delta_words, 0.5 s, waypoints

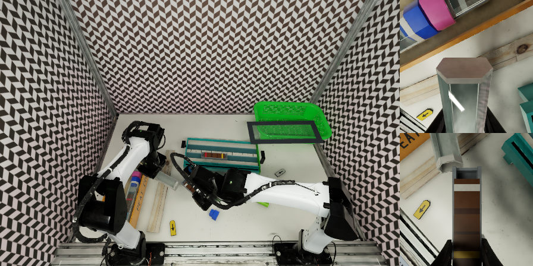R 5 721 298, -35 89 31, 67 1 74, 29. L -180 756 404, -2 100 2, 50 -1 87, 37. Camera 883, 0 77 63, 100 -1 0

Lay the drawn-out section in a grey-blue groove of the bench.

R right 37 up 3 away 7 cw 27 tipright 2 close 12 L right 0 tipaway 0 close 12
